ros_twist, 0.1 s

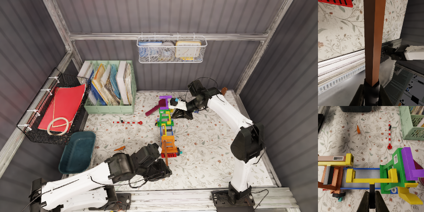R 366 -31 214, -3 72 -69, 100 4 0, 7. L 77 26 197, 3 -71 -71, 3 -71 71, 17. Camera -107 67 894, 63 -1 -78, -2 -100 0

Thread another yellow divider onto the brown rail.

right_twist: {linear: {x: -0.006, y: 0.012, z: -0.002}, angular: {x: 0.00, y: 0.00, z: 0.00}}
right_gripper: {position: 0.000}
left_twist: {linear: {x: -0.019, y: 0.000, z: 0.002}, angular: {x: 0.07, y: 0.06, z: -0.01}}
left_gripper: {position: 0.000}
